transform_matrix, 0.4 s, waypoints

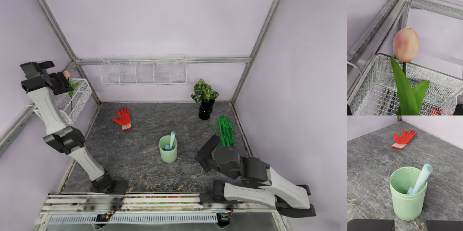R 93 -161 254, 56 69 -47, 78 -63 1, 4. L 394 554 360, 82 22 -53, 34 -93 14, 35. Camera -180 -79 875, 64 5 -77, 7 -100 -1
right matrix: 0.289 0.779 0.557 0.093 0.367 -0.627 0.687 -0.161 0.884 0.006 -0.468 0.254; gripper: 0.004
left matrix: 0.464 0.345 0.816 0.394 0.297 -0.928 0.223 0.554 0.835 0.139 -0.533 0.360; gripper: 0.035

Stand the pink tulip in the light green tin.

right matrix: 0.289 0.779 0.557 0.093 0.366 -0.627 0.687 -0.161 0.884 0.005 -0.467 0.254
left matrix: 0.461 0.346 0.817 0.394 0.296 -0.928 0.226 0.554 0.837 0.137 -0.530 0.360; gripper: 0.033
